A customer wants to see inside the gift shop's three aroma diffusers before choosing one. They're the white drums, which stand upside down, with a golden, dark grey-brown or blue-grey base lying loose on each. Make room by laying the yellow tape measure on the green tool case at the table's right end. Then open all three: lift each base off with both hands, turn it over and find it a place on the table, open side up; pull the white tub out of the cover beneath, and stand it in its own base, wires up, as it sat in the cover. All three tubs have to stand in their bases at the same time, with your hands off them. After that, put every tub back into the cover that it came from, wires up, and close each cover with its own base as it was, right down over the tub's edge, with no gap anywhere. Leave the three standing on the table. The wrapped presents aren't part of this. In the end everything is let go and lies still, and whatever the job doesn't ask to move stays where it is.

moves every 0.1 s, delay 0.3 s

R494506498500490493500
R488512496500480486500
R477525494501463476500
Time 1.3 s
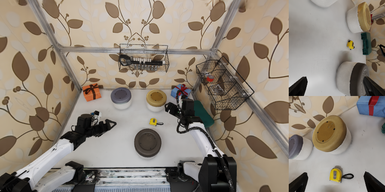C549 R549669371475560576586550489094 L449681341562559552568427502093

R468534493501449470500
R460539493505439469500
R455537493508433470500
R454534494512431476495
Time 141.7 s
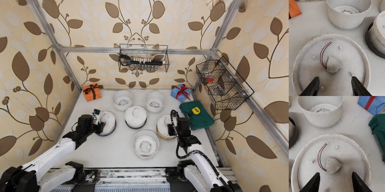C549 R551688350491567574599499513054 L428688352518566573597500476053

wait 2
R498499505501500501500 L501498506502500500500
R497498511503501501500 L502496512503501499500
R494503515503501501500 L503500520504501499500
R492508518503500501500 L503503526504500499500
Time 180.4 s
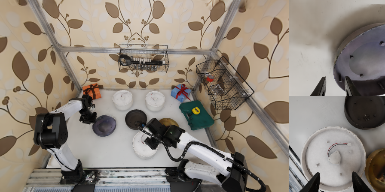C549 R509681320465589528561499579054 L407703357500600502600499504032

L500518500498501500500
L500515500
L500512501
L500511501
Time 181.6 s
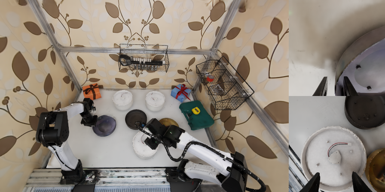C549 R509681320465590528561499579054 L406710357500600501600499505027

hold
R488494508498500509500 L500500500500500500473
R476488515495499518500 L500500500500500500473
R463478539492501531507 L500495496498500500491
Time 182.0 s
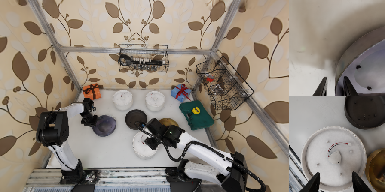C549 R509681320465590528561499579054 L406711357500600501600499504027

R454469559491504541507 L500491492497500501500
R451464574491504546509 L501477494498500500500
R450461578493502548506 L502463497499500499500
R452459578494499547508 L511447519511501497499
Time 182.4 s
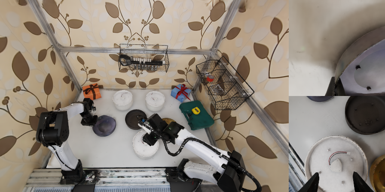C549 R504679326454586523564514576058 L406711357501600501600499504002

R454457577495498546506 L521435544525502493499
R457458576496495543509 L532430564538504489499
R460460575497493540506 L541429575544506486499
R466466569499492534507 L546432577545508484499
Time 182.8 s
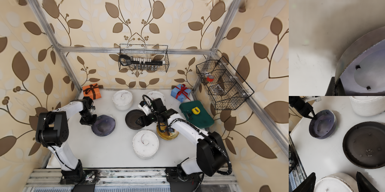C549 R492674352426565520559547565069 L406705358500600501600500504002

R472471561501492528500 L547430578546509484499
R481479543502493519500 L543432571543509484499
R489486530503495513500 L540431564540509485499
R497490515503497508500 L532441548531507488499
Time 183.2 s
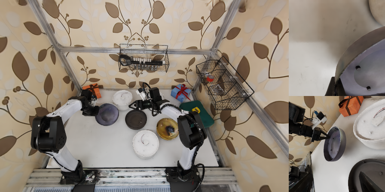C549 R479669377409538515539570561079 L414692374508595532600493496002

R501493507502498505500 L525450534524505490499
R503496504502498503500 L520457524518504492499
R504497504502499502500 L516461519515503493499
R504498504502499502500 L514463516514502493499
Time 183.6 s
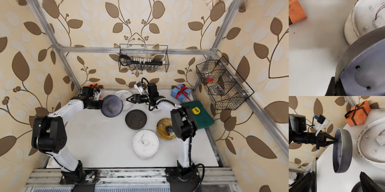C549 R474666386404527512528574562080 L421685387517583553598488488002

R505500504 L514463515513502493499
R504501503 L514464515513502493499
R502501502 L512466513512502494499
L509470511510501496499
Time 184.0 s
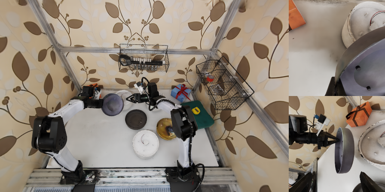C549 R474664387404525512527574562080 L422684389519581556598487486002

L504478509507500498499
L501490505503500499499
hold
L498507498
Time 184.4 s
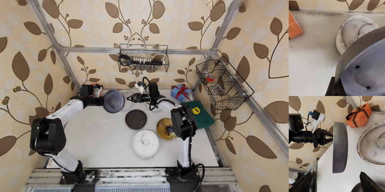C549 R475664387404524511526573563080 L425676392524574562597483483002

L498507498
L498507498
L498506498
L498506498
L499506498
L499506498
L499505499
L499505500
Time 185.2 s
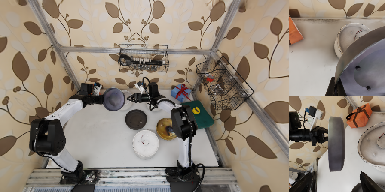C549 R475664387404524511526573563080 L426673393525572565597483482002

L500504500
L500504500
L499504500
L499504500
